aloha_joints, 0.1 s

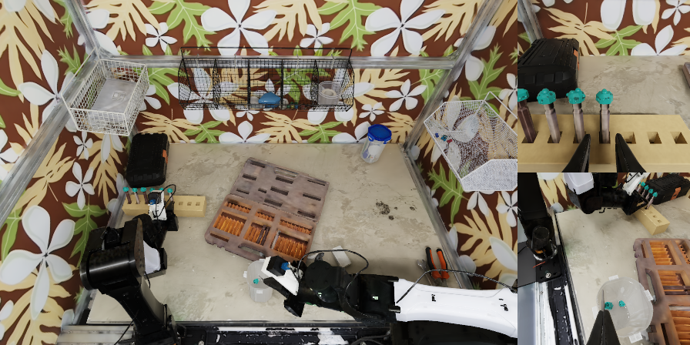R joints 76 63 41 -8 7 3, 103 38 193, 31 80 -51, 93 -36 0, 2. L joints 16 102 20 69 15 5, 392 367 80, 97 -1 -24, -1 -100 0, 22. Camera -116 60 885, 63 0 -78, 0 -100 0
[0.281, 1.780, 0.341, 1.210, 0.260, 0.080, 0.23, 1.322, 1.097, 0.714, -0.147, 0.125, 0.051, 0.02]

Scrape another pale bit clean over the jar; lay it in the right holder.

[0.263, 1.864, 0.409, 1.218, 0.253, 0.077, 0.24, 1.322, 1.097, 0.714, -0.147, 0.125, 0.051, 0.00]
